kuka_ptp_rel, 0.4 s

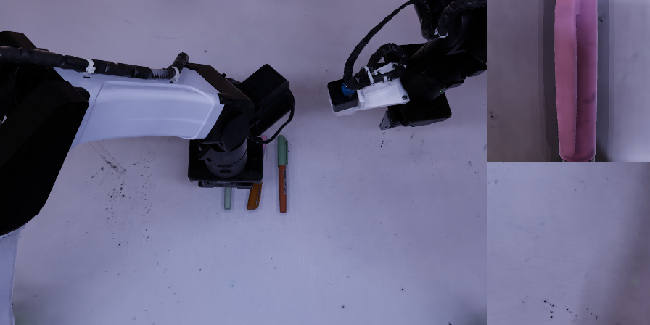R joints 15 93 72 -52 -9 -89, 336 -185 131, 25 24 -94, 92 23 30, 37. L joints -48 116 76 -41 -10 -47, 292 34 14, 23 2 -97, 1 -100 -2, 31. Camera -109 1 695, 53 1 -85, 2 -100 0

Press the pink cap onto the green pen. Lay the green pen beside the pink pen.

R: GRIP(36.5)
L: PTP_REL {A1 0.01, A2 -4.36, A3 4.34, A4 -7.82, A5 -0.39, A6 -0.36}
L: GRIP(30.7)
